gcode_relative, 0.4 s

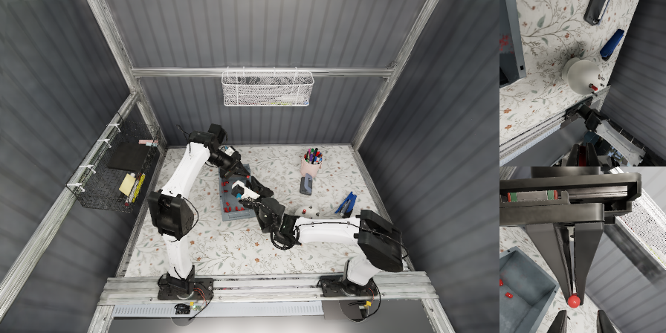R 305 55 265, 95 30 -2, 22 -68 70, 24. L 343 72 259, -9 -76 -65, 22 -65 73, 8. Camera -139 62 887, 64 0 -77, -2 -100 -1

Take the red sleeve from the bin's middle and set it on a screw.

T1 G91 G1 X-0.7 Y0.5 Z0.3 A0.2 B0.0 C-0.1 S23.4
T2 G91 G1 X0.0 Y0.0 Z0.0 A0.0 B0.0 C0.0 S3.7
